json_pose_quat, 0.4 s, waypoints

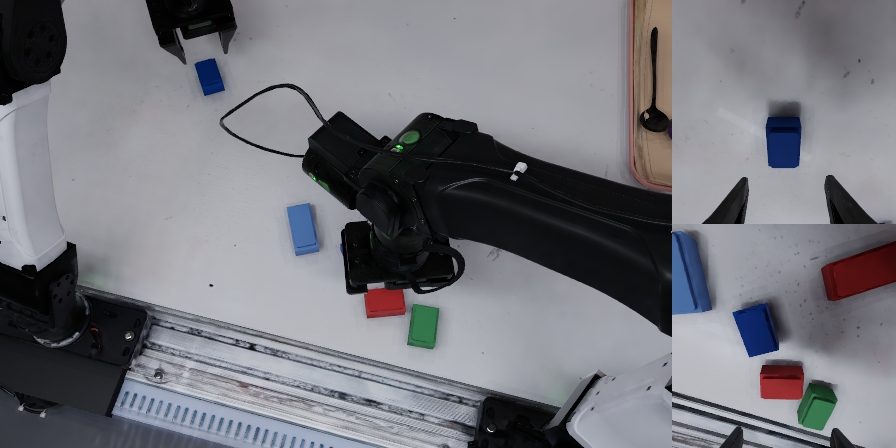R 127 -72 90, -1 -1 -100, 33 -94 0, 59. L 402 257 69, -1 0 -100, 55 -84 -1, 53. Camera -97 -71 720, 40 11 -91, 25 -97 -1
{"right": {"position": [0.127, -0.072, 0.090], "rotation": [0.002, 0.986, 0.167, -0.005], "gripper": 0.059}, "left": {"position": [0.402, 0.257, 0.069], "rotation": [0.004, -0.958, -0.286, 0.006], "gripper": 0.053}}

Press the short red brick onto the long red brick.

{"right": {"position": [0.126, -0.069, 0.021], "rotation": [0.005, 0.986, 0.167, -0.006], "gripper": 0.055}, "left": {"rotation": [0.005, -0.958, -0.286, 0.006], "gripper": 0.052}}
